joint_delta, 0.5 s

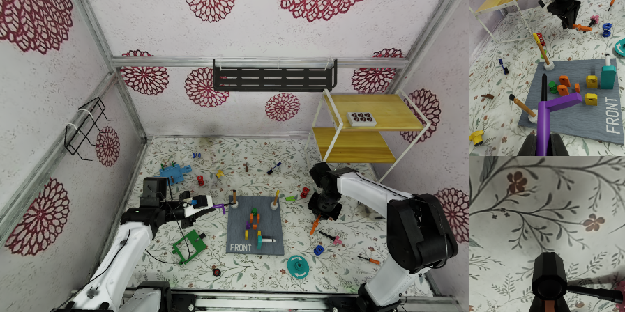R joints 15 102 66 -57 1 48, 290 -232 51, -3 -4 -100, -55 -83 5, 10. L joints 0 63 40 -31 56 68, 247 164 200, 33 -84 -44, -92 -19 -33, 10. Camera -74 76 833, 65 2 -76, 2 -100 -1

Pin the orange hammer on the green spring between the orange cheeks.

R602404562357496547490 L497701498482578605490
